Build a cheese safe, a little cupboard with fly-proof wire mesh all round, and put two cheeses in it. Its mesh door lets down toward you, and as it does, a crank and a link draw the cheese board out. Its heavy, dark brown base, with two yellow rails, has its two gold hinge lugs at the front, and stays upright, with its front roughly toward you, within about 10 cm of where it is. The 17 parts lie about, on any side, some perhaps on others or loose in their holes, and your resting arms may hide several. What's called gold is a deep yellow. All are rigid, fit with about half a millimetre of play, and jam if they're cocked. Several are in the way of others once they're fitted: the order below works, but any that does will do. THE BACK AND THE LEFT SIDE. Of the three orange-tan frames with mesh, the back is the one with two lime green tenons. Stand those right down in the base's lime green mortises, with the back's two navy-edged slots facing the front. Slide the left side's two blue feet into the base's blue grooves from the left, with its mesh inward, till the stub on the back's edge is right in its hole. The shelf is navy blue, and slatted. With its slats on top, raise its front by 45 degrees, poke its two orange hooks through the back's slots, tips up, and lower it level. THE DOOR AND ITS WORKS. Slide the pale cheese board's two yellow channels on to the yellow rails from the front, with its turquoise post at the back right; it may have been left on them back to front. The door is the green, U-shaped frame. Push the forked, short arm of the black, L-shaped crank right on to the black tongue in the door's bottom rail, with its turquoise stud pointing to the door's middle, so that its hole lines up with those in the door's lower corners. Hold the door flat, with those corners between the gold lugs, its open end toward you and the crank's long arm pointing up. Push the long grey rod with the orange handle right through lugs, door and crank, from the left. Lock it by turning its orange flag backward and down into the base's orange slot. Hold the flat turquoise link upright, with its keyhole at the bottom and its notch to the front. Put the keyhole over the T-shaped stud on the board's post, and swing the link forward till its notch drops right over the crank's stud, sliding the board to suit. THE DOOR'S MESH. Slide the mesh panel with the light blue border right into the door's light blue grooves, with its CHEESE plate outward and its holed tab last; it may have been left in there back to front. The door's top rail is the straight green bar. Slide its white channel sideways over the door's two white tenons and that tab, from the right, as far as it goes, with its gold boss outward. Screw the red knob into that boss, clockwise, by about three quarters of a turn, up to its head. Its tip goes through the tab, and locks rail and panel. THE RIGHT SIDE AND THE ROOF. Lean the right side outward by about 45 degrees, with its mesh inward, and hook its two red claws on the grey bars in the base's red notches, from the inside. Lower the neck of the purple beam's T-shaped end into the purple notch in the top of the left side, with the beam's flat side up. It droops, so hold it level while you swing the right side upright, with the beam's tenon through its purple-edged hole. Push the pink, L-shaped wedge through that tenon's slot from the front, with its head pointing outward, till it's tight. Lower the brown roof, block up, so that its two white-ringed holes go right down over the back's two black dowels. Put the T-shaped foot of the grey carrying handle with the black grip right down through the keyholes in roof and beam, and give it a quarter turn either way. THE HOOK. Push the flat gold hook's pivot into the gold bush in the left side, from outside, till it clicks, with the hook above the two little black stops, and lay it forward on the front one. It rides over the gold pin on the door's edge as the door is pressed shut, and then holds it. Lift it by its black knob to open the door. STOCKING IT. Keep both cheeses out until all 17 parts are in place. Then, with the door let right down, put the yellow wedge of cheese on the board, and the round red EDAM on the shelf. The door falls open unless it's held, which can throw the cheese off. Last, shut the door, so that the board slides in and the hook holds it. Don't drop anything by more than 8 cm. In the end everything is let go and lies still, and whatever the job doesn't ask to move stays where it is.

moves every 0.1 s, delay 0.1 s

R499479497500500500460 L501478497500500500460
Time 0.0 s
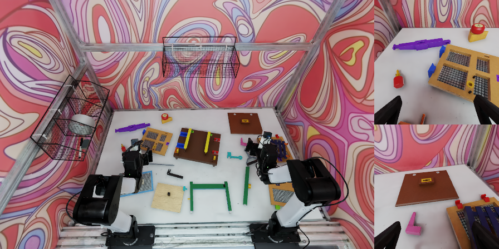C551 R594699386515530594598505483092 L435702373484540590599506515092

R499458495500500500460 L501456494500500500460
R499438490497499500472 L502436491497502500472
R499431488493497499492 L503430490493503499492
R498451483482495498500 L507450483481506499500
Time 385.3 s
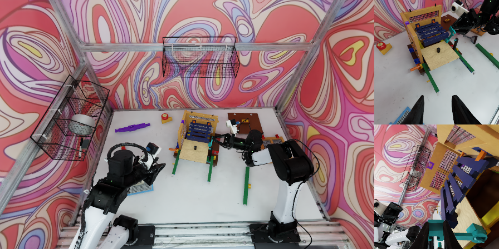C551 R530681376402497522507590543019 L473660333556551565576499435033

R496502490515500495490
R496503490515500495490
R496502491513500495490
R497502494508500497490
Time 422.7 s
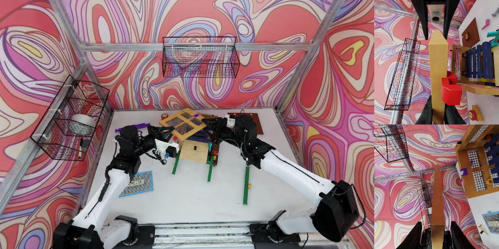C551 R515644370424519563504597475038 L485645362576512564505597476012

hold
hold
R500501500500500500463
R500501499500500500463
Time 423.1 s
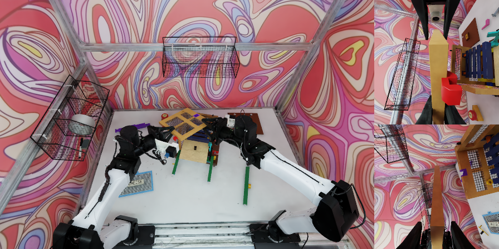C551 R515644370425519563504597475027 L485645362576512564505597476012

R500500499500500500485
R500500500500500500490
R500500500500500501490
R500500500500500500490
L500500500500500501526
L500500500500500501526
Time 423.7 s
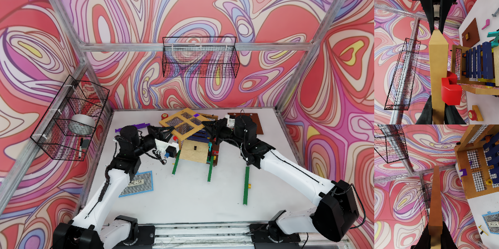C551 R515644370425520563504597475012 L485644362576512564505597476014

L500501501500500500520
R500496499 L500507501
R500496499 L500508502
R500496499 L500508502
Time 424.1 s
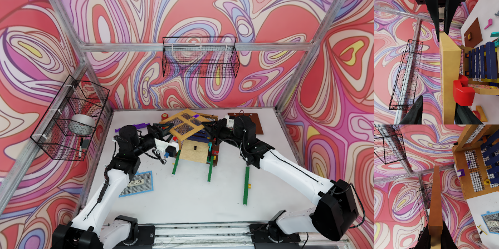C551 R515645370425521563505596474012 L485642362576510564505598479036

R500496499 L500508502
R500496499 L500508501
R500496499 L500508501
R500496499 L499508501
R500496499 L499507501
R500496499 L499506500
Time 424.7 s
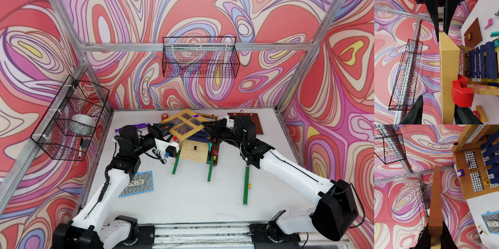C551 R515645370425521563505596474012 L485643363577510564505598478036

R500496499 L499503500
R500496499 L499502500
R500497499 L499502500
R500497499
R500497499
R501497500
R501497500
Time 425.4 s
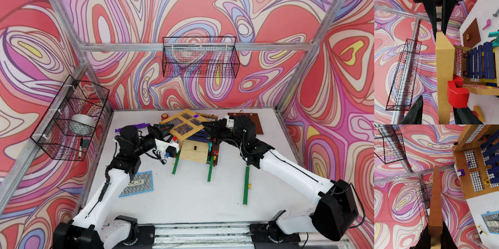C551 R515645370425521563505596474012 L485644362577511563505597477036

R501497500
R501497500
R501497500
R501498500
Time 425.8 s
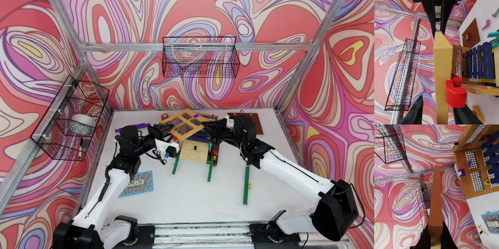C551 R515645370425521563505597474012 L485644362577512563505597476036

hold
hold
hold
hold
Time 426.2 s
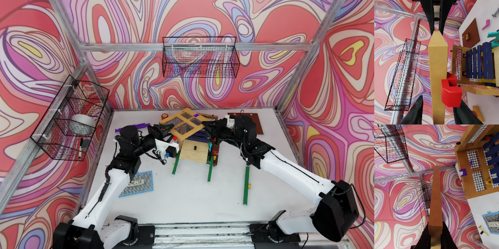C551 R515644370425520563504597475012 L485644362577512563505597476036

hold
R515502498501502499490 L489499491
R530503495502504497490 L477498482499499500500
R542503493503505496490 L468496474498499500500
R533502496503504497490 L477493478
R531509494502504495490 L488500481495501498500
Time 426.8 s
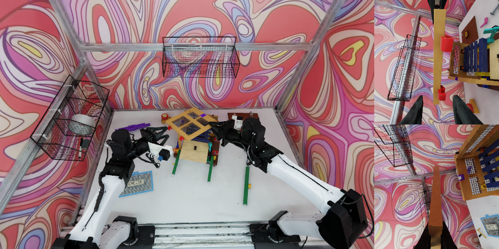C551 R524642369428517567504598479012 L477643358575511566506597476036

R531518492501504492490 L494508484489501496500
R538522490502506490490 L493511485485499494500
R529516494501505492490 L494505489489498495500
R529516494502506492490 L498505490488498494500
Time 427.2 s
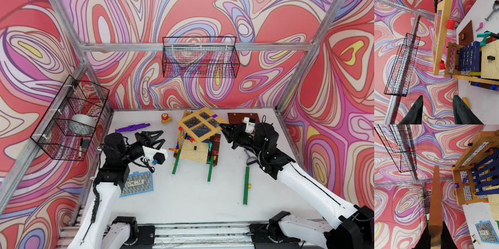C551 R535643366433516573507599485012 L475644353575514565510594468036

R532519495502507490490 L500508491487497494500
R539525494502509489490 L500509491485497493500
R544524495504512487490 L499509492483495492500
R543525495505513486490 L498509493481493491500
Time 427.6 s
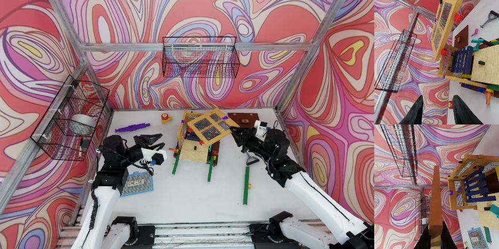C551 R546645364440515578513599491012 L474645350575517564517589457036

R533524497503511487490 L498508494484493493500
R533527499503513486490 L498509493483492492500
R535528500503514484490 L497510493481491491500
R535532500504517483490 L497512492478490490500
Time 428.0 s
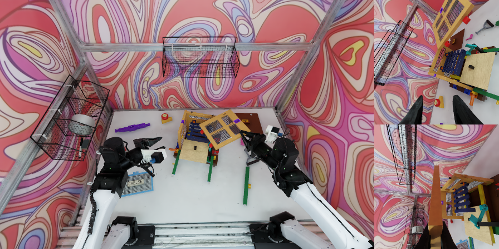C551 R556649361451515586524597496012 L474648348573521565526579445036

R533529501506518482490 L496512491477489490500
R527528503507519481490 L496513491476488490500
R523526505507520481490 L496512490477488490500
R516525506507520481490 L496511490477487490500
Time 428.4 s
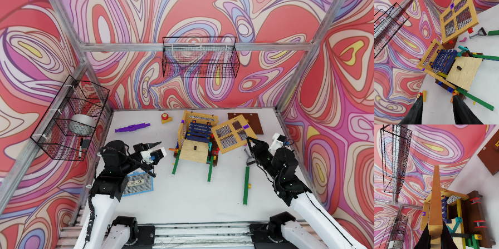C551 R565660360470517594542591497012 L474652344570529565540559430036

R513523508507521481490 L495510490477487490500
R506524511507523482490 L495510491478486490500
R501526512506524482490 L495508491478485490500
R494521513506523485490 L495505492482486492500
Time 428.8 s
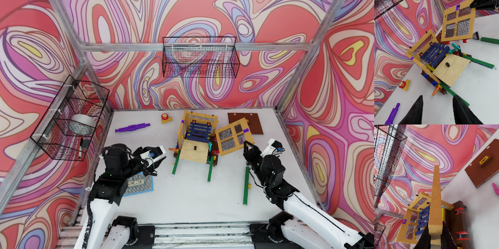C551 R564668362485516597556582495012 L474656340567536565552540424036

R494513512506521488490 L495503494485488494500
R495505510507518493490 L495500497489490495500
R497499509507516495490 L495496498493491496500
R497496509506513497490 L496494499495493497500
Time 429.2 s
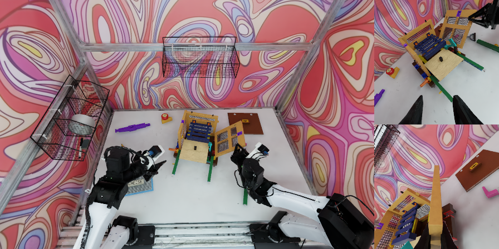C551 R558677364501514599568573489012 L474659337563543564562522425036

R500494507504510499490 L497494497494492496500
R502493506503508500490 L497495496492491496500
R504493507503507501490 L497495495492490496500
R505493507502506502490 L496494495492489496500
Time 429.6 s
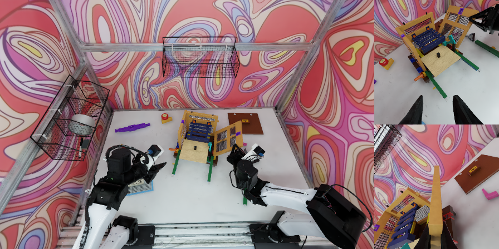C551 R556677364504512599569571488012 L474661335562546564567512426036

R505493507502506502490 L495494496492488495500
R505493507502506502490 L495495496492488495500
R505493507502506502490 L495494498494490496500
R506493507502506502490 L496492500497493498500
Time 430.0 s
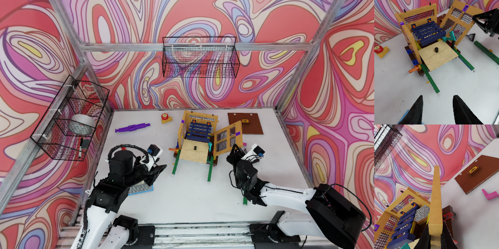C551 R556677364504512599570571488012 L474663333559551563573500432036

R505493507502506502490 L496489502500495499500
R506493507502506502490 L497487503503497500500
R506493507502506502490 L498487503504498501500
R505493507502506502490 L498488503504498501500
